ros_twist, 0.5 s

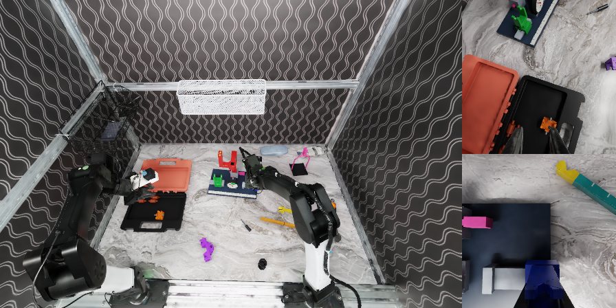R 440 -130 62, 48 -3 -88, -10 -100 -1, 22. L 296 287 222, 33 -54 -78, -92 -36 -14, 27. Camera -82 -44 870, 66 4 -75, 3 -100 -3

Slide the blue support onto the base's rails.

right_twist: {linear: {x: -0.003, y: 0.001, z: -0.005}, angular: {x: 0.01, y: 0.01, z: 0.00}}
right_gripper: {position: 0.052}
left_twist: {linear: {x: 0.000, y: 0.000, z: 0.000}, angular: {x: 0.00, y: 0.00, z: 0.00}}
left_gripper: {position: 0.027}
